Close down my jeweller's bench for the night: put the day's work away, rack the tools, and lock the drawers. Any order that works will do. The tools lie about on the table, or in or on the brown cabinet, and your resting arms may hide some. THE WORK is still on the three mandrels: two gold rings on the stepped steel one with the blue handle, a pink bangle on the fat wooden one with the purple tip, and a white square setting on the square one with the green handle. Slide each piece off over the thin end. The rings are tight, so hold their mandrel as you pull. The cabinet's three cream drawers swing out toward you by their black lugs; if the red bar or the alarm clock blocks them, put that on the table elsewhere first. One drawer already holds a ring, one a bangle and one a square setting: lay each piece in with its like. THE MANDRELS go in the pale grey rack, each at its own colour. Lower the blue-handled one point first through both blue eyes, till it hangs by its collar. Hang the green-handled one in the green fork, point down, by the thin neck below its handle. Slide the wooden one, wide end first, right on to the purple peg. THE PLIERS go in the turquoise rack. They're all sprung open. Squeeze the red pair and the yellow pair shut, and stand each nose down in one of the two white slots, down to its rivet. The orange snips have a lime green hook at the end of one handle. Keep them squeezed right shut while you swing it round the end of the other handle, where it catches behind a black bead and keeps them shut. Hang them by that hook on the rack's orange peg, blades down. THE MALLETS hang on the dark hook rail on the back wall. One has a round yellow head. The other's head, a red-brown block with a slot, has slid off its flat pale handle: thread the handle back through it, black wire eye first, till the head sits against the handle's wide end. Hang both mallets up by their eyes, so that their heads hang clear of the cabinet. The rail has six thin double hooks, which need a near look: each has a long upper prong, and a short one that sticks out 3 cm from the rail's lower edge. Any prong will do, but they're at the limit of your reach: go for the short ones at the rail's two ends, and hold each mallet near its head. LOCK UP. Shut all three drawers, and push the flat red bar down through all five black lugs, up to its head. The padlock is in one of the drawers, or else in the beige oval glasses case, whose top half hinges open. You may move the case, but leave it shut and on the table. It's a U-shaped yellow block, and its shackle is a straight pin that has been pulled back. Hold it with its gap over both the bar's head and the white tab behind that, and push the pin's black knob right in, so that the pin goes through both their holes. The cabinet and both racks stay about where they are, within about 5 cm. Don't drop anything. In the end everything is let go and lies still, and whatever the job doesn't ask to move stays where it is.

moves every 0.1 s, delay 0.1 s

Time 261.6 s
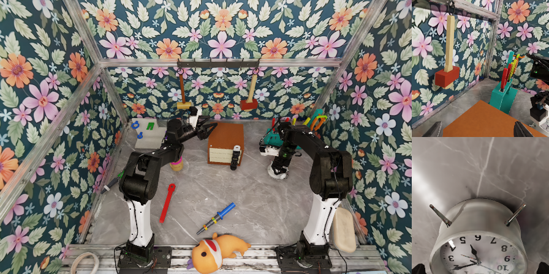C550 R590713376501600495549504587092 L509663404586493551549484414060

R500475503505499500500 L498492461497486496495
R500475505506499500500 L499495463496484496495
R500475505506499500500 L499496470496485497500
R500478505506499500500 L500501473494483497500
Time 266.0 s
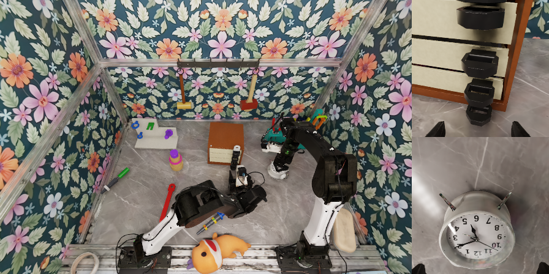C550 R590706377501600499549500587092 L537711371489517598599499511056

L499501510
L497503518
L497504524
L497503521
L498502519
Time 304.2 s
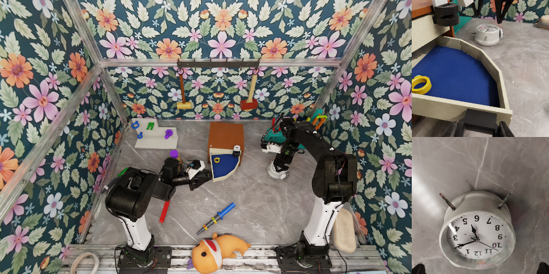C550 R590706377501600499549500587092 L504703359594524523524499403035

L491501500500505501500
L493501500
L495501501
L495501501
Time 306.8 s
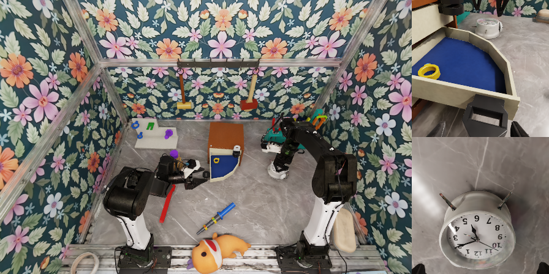C550 R590706377501600499549500587092 L499705360594526522523499403055

L508493498501503498500
L507492499502503498500
L492489496502503499500
L476486493
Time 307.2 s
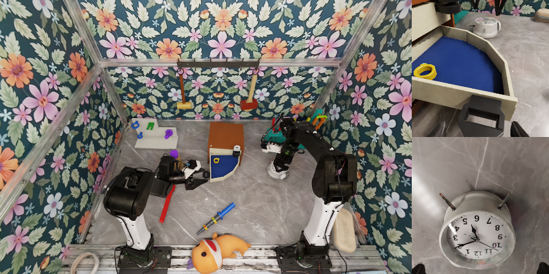C550 R590706377501600499549500587092 L500705359594526521522499402055

L476488492
L477495484497500504500
L484505474492499509500
L489510466488498515500
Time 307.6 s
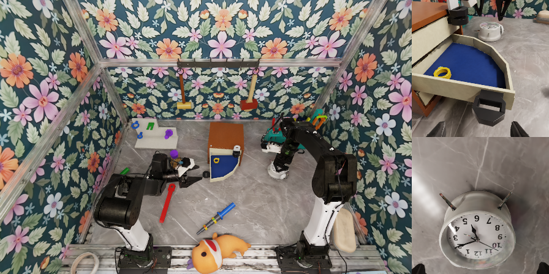C550 R590706377501600499549500587092 L493699358593527523523503403055

L492515463486495519500
L495523463483493523494
L498528463481492525494
L499530465480491526494
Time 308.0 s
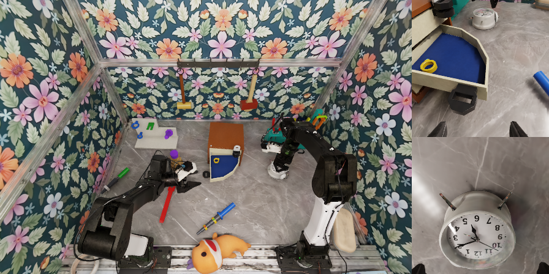C550 R590706377501600499549500587092 L493697349586544524526502403050

L499529468480489526500
L501524473482488526500
L503519477483487526500
L506516481485486526500
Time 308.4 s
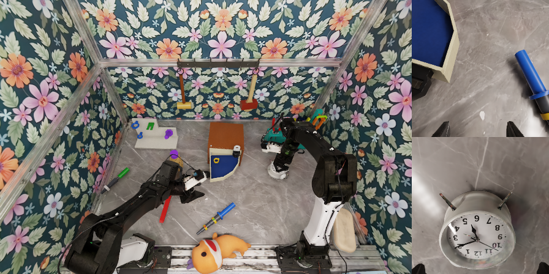C550 R590706377501600499549500587092 L497702338572566520530496405048

L507515482485485526500
L508516483486484527500
L510517484485483527500
L512519485486483528500
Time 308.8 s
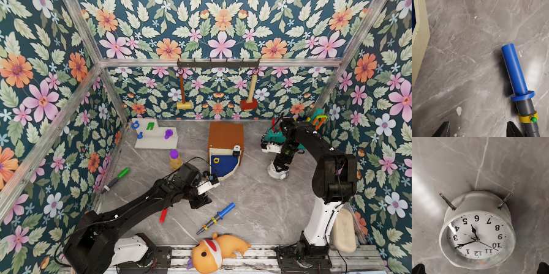C550 R590706377501600499549500587092 L504702331555582516536494407048

L513518486487483528500
L514516488488484527500
L512514490489485525500
L507513492491486522500
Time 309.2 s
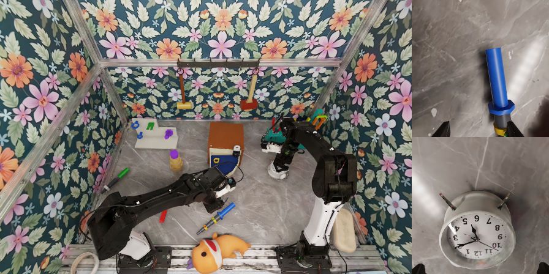C550 R590706377501600499549500587092 L515704326534593510545493411048

L502512493493488520500
L499512493494490517500
L498511494495492515500
L498511495495493513500
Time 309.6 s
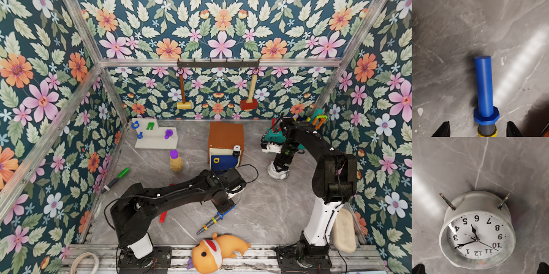C550 R590706377501600499549500587092 L519705325521597507552495415048

L497510496496494512500
L498510497496495511500
L498509497497496511500
L499509497497496511500
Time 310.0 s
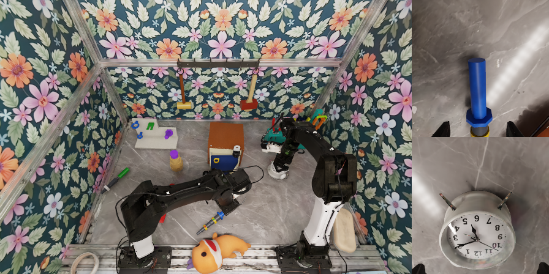C550 R590706377501600499549500587092 L522705324516599505555496416048

L496509497497496510500
L493510497498497509500
L490510498498497508500
L491509499499498507500
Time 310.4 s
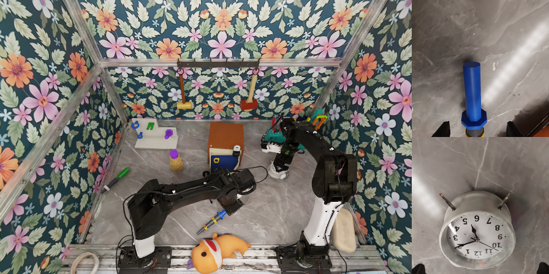C550 R590706377501600499549500587092 L523705323513599504556496417048

L492509500499498506500
L493509500499498506500
L494508500499498505500
L495505500500499504500
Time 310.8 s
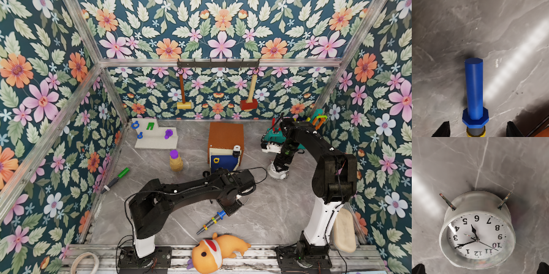C550 R590706377501600499549500587092 L522707323509600503557498418048

L498501500
hold
hold
hold
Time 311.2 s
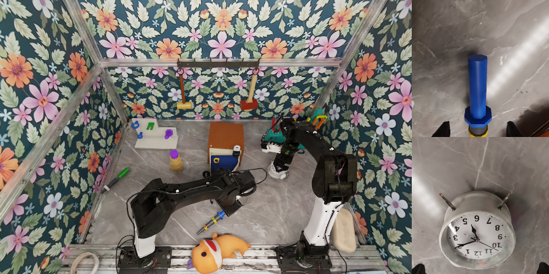C550 R590706377501600499549500587092 L521707323507600504558499418048

hold
L501513501
L501522502
L501529502
L500530502
L501520502
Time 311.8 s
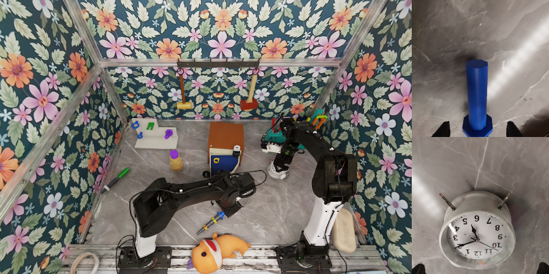C550 R590706377501600499549500587092 L522714323506600503557499418048

L502516503
L501514503
L500516502
L498517502
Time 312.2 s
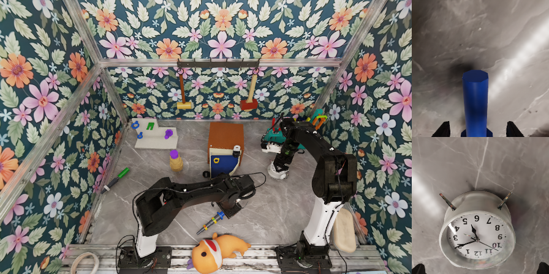C550 R590706377501600499549500587093 L523717324507600504557499418048

L498516502
L498515502
L498514501
L498512501
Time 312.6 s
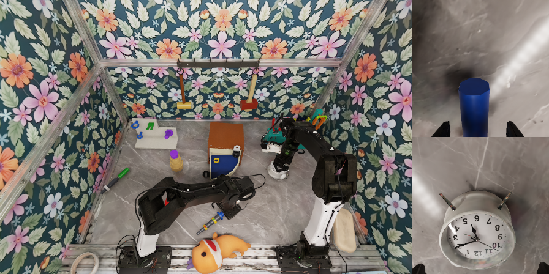C550 R590706377501600499549500587093 L523720324508600504557499418048

L497510501
L497508501
L496507500
L496506500
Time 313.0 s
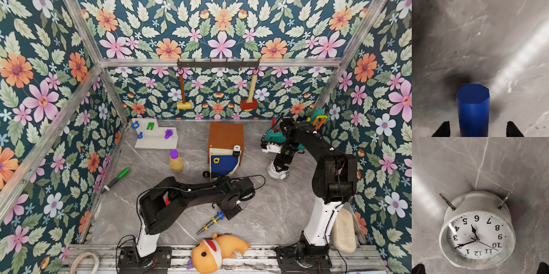C550 R590706377501600499549500587093 L523721324508600504557499418048

L495506500
L495506500
L496505500
L498503500
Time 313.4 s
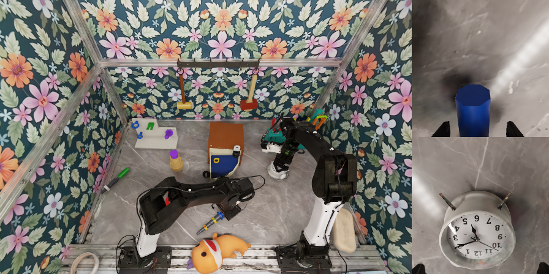C550 R590706377501600499549500587093 L523722324507600504557499418047

hold
hold
hold
hold
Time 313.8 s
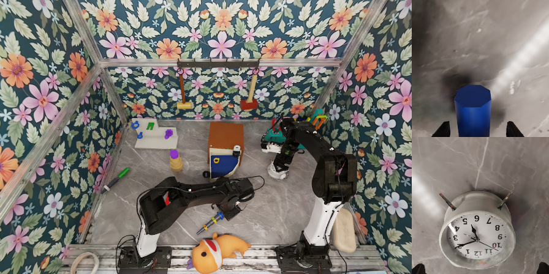C550 R590706377501600499549500587093 L523722324508600504557499418047

L499501500500499500460
L499500500500499500460
L499500500500499500473
L499500500500499500481
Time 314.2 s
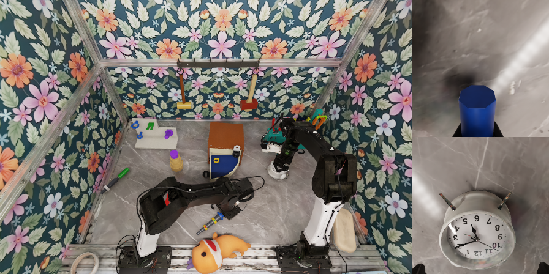C550 R590706377501600499549500587093 L523723324508600504557499418020

L499500500500499500481
L499500500500499500481
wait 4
R490495493501497506491 L499485499
R480490486503495511491 L500470499
R475487483504494514495 L500463499
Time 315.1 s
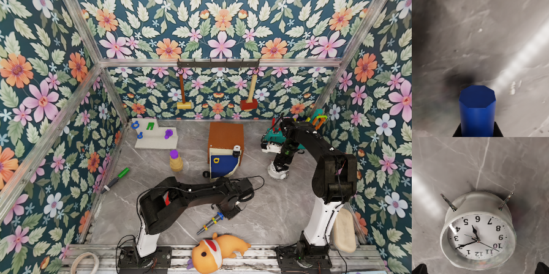C550 R589707375499600498548503588084 L522722323506600503558499418020

R469479482507493517491 L502449501501501498490
R464475483509492520491 L504439502502501495490
R467480485507492517495 L503443501502501495490
R464480484507491519490 L501450501503503491490
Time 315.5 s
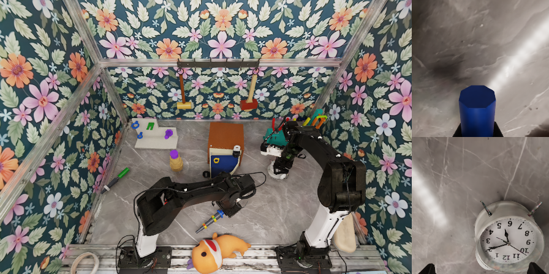C550 R582702368484599502544505590076 L523711324507600504558499419020

R461480483507491521490 L499460500504505487490
R467483484506492518495 L499469499503505488490
R464479483507492519491 L502471499505506484490
R461477482508491521491 L508472500506508480490
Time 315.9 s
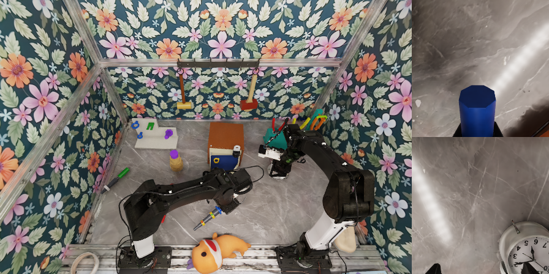C550 R573698363469595504538508592063 L520704325514599507557498418020

R466481484507492518495 L509475500505508481490
R464479482507491520500 L512471503507508478490
R462477482508491521500 L516468505508509475490
R467481484507492519500 L515471503507509478490
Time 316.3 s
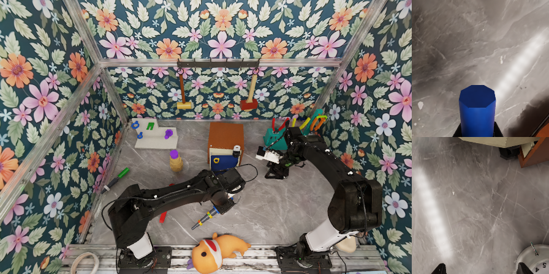C550 R565694357454588506531510595058 L518702324528596510553493416020

R465478482507492520500 L516467503508509476490
R463476481508492522500 L518464504509510474490
R467480483507493519500 L516468503508509477490
R465477482507492520500 L517464504510510475490
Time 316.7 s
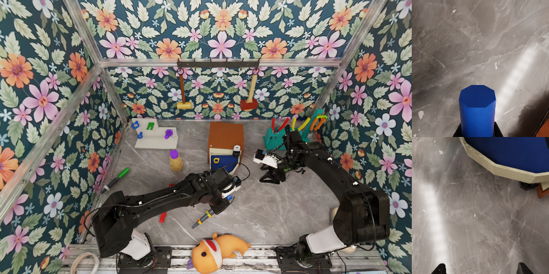C550 R556689350440580506522510597058 L517699325542590512549489413020

R463474482507492522500 L519461504511511473490
R468478484505494519500 L517464503510510476490
R466476482506494521500 L517459504510510475490
R464473481506493523500 L519455504512511472490
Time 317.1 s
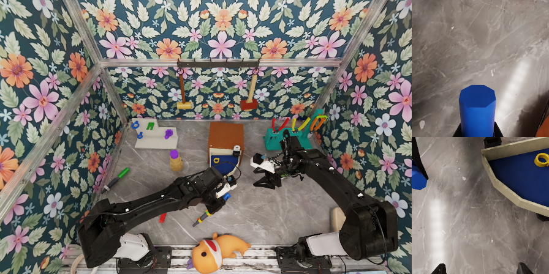C550 R548685345428569506515508599058 L517696325556582514543486411020

R469477483505494520500 L517459503511510475490
R468474483506493521500 L517456502512511474490
R466472482507493523500 L518452503513512472490
R470476484506494520500 L516455503512511475490
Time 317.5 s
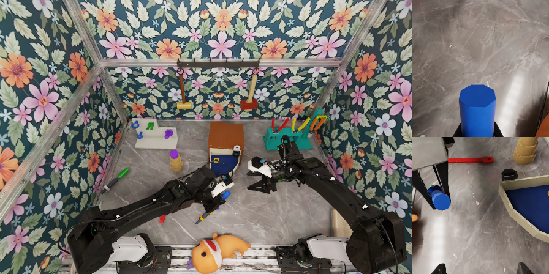C550 R539681339417556503508506599058 L517693326569571515537483409020

R468471483506493521500 L515451502513511473490
R466468484507493523500 L516447502514512471490
R471473485506494520500 L514451501513511474490
R481477491505496515500 L513446501515512472490
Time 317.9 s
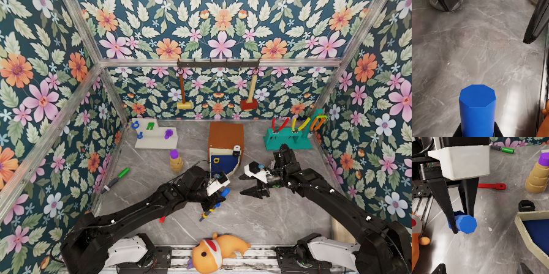C550 R530677332409542499501504600058 L517689327580558515531481407020

R490479500505498510500 L513441500516513470490
R494483501505498507500 L510436500518513467490
R496488498504498505500 L509431500519514466490
R497490498503498505500 L508426499519514465490
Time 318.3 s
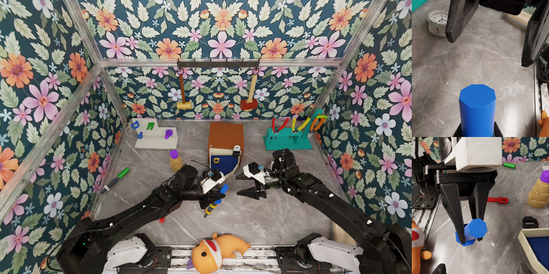C550 R528675333407537500501502600058 L517683329590541514523482404020

R497490497503498504500 L507423498520514465490
R497492497503498503500 L505419496520514465490
R498495497502499502500 L503421495520514467490
R499499498 L502431493518512473490
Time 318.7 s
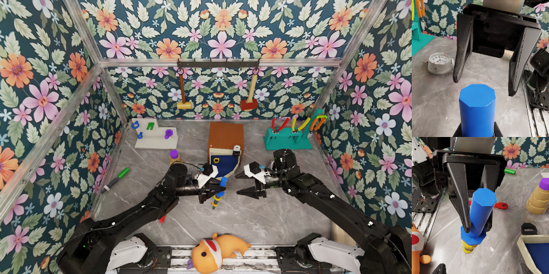C550 R527672332406534500500499600058 L518670332598514511513485402020

L500437492516511479490
L498443490515509483490
L498448492514508485490
L498451494513506487490
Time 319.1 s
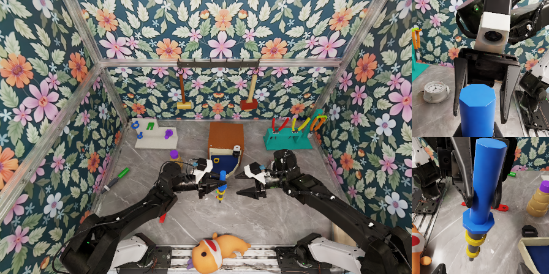C550 R527672332406533500500499600058 L517661332600500506506488401020

L499454494513506488490
L499455495513505489490
L500455495513505489490
L499456496513504490490
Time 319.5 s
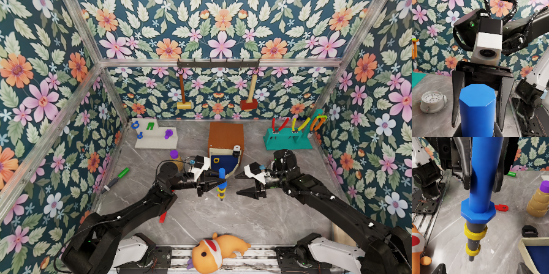C550 R527672332406533500499499600058 L517657332600495504503488401020

L499457496513504490490
L499460496513503491490
L499464495512503492490
L500467495512503493490
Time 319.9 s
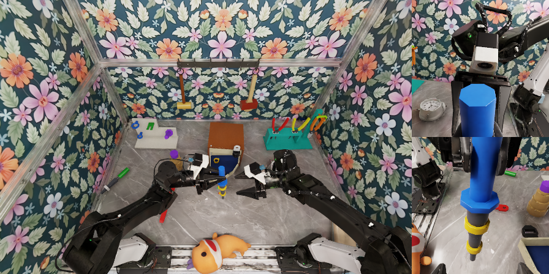C550 R527672332406533500499499600058 L516654332600492502502489401020

L500468495512502493490
L500469495512502493490
L500469495512502494490
L500473495510502494490
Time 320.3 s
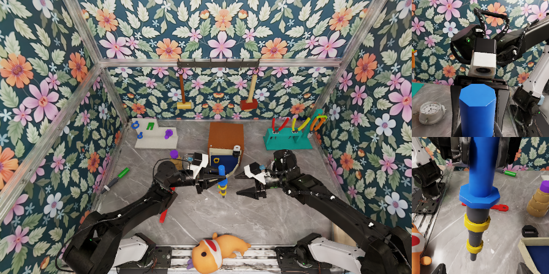C550 R527672332406533500499499600058 L517651332599489501500493400020

L499482496507501496490
L499492496504501498490
L499497497
L500498498
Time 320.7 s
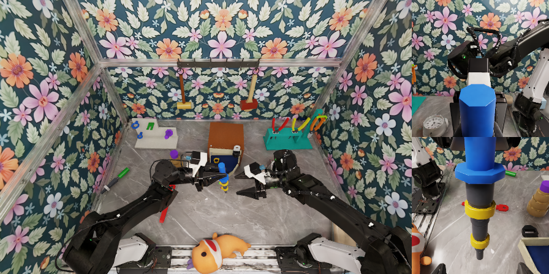C550 R527672332406533500499499600058 L516647331599486499499499400020

hold
hold
hold
hold
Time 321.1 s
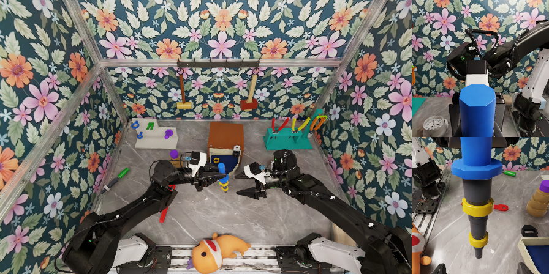C550 R527672332406533500500499600058 L516646331599485499499500400020

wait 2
L500501502
hold
R491503500
R483505500
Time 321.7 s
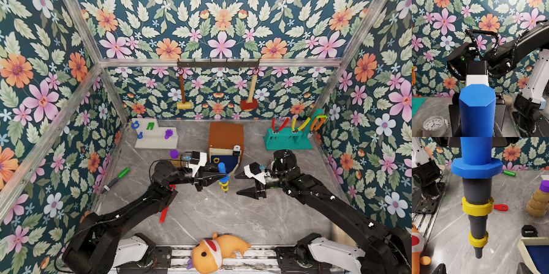C550 R527672332406534500500499600058 L516646331599486499499500400020

R479506500
R482504505
R485501507502503500500
R487500508502503501500
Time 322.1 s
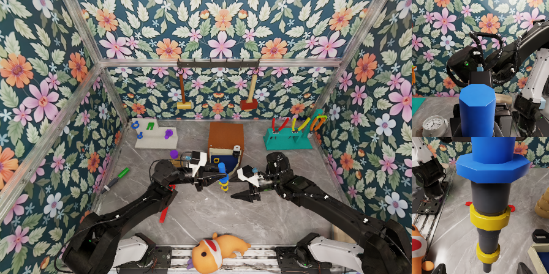C550 R521675330406535498498501600058 L516646331599486499499499400020

R488500507502502501500
R489500507
R489500506
R489500505
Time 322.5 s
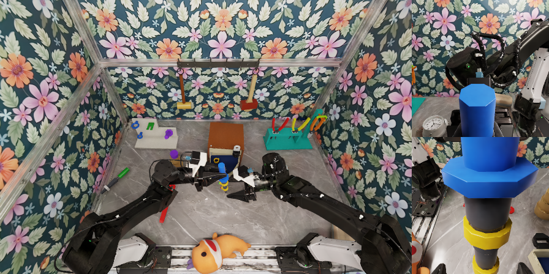C550 R518676330406535498498501600058 L516646331599486499499499400020

R491500506
R494499506
R496498506
R497498504
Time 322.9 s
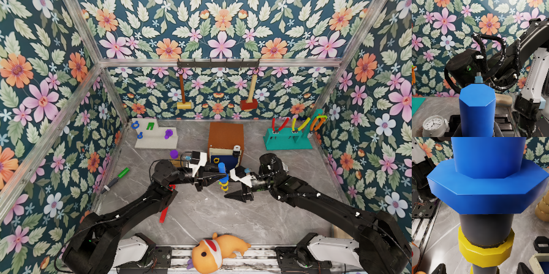C550 R516676331406535499499500600058 L516646331599486499499499400020

R497498504
R498498503
R498498503
R498499503
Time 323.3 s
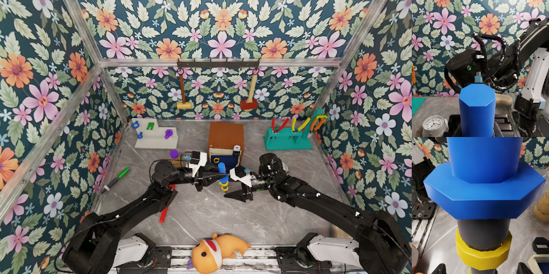C550 R516676331406535499499500600058 L516646331599486499499499400020

R499499502
hold
hold
hold
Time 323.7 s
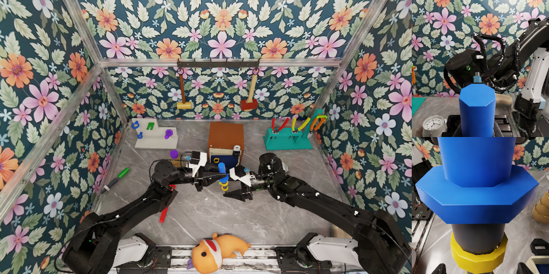C550 R516676332406534500500499600058 L516646331599486499499499400020

R500500500500500500460
R500500500500500500460
R500500500500500500460
R500500500500500500478
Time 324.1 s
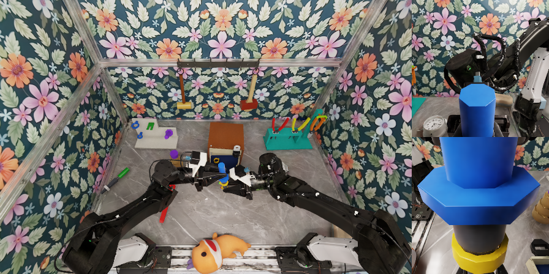C550 R516676332406534500500499600022 L516646331599486499499500400020

R500500500500500500479
R500500500500500500479
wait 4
R501504501
R502509501
R502513501
R503517502
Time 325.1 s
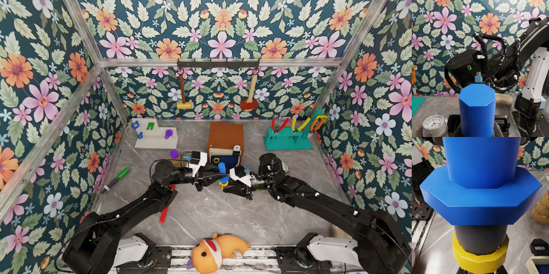C550 R516677332406534500499498600022 L517647331599487499499498400020

R504526501 L499497498
R506536501 L499495498
R509544502497501498490 L499494497503500498490
R510541503499502498490 L499495498503500498490
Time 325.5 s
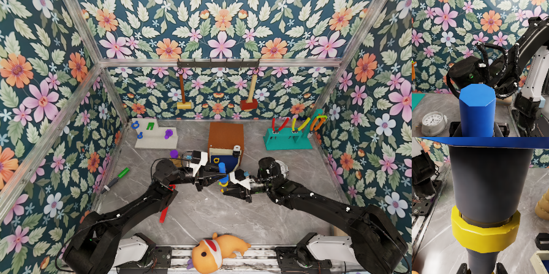C550 R517687331407535499500503600022 L516647331599486499499498400020

R514520510501507497490 L499498499
R519505516502511495490
R521496523501516491490
R523496524498519488490 L500502500
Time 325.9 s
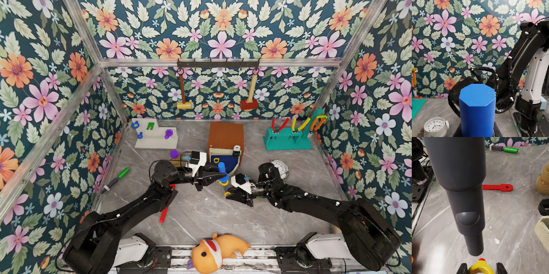C550 R522694334409540506509504600022 L516646331599485499499501400020

R519498526496520486490 L500502500
R517498529494522485490 L500502500
R513499532493523485490 L500503500
R511499533493524485490 L500504501
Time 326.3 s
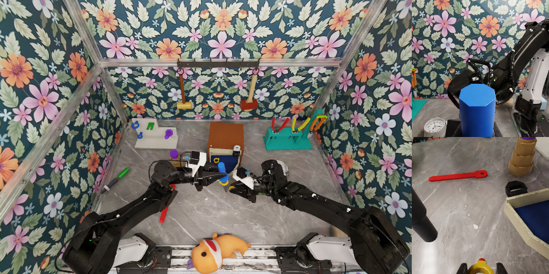C550 R526694341418552521528506596022 L516645331599485499499501400020

R506499535493524485490 L500503501
R501501534492523484490 L500503500
R497503536491524484490 L501502500
R496502538492524484490
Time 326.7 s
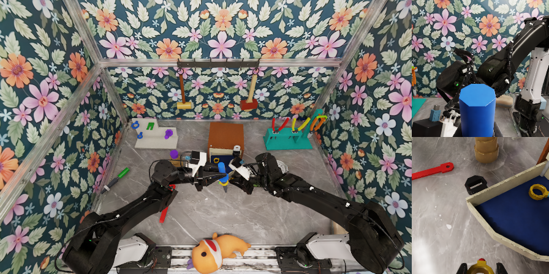C550 R525693351432565533548506587022 L516646331599485499499500400020

R492502540492525484490
R489501541492525484490
R486503540493524485490
R488504535494522486490
